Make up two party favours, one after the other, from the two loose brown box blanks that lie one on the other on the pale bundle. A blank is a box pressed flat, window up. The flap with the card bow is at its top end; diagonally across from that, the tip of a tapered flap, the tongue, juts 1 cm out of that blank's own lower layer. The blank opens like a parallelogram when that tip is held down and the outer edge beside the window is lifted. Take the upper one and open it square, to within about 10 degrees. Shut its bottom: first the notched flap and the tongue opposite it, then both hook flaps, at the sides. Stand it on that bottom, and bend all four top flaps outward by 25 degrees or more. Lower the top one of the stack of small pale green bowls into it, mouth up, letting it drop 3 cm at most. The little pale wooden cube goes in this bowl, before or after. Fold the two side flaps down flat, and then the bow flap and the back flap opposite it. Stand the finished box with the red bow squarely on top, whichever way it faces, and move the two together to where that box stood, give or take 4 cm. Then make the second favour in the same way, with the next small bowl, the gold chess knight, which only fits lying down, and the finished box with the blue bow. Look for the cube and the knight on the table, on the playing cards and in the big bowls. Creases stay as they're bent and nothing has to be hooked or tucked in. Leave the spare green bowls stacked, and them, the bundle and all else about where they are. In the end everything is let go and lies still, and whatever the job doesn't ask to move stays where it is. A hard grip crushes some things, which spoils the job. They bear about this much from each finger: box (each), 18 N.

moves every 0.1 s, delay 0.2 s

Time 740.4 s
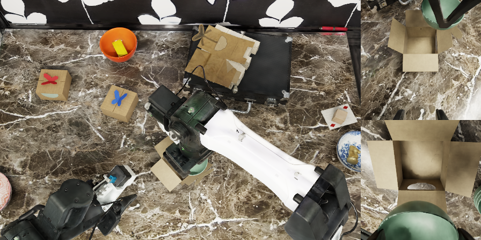C566 R504698312499600502575500566067 L469693292559564549563500423029

hold
R494501506
R489503511499500500500
R484511517498500498500
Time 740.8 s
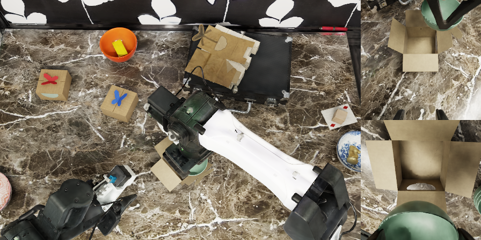C566 R504698312499600502575499566067 L469693292559564549563500423029

R484520519496500497500
R493530512496500497500
R501533505497500497500
R505526500
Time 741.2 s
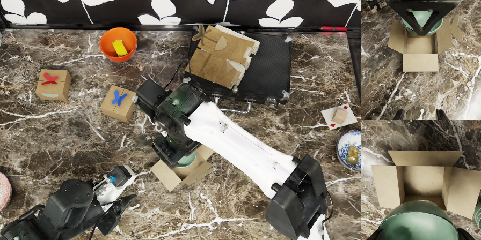C566 R498702318499600502575499566067 L469693292559564549563500423029

R503522502
R501519503
R501513503
R502513502
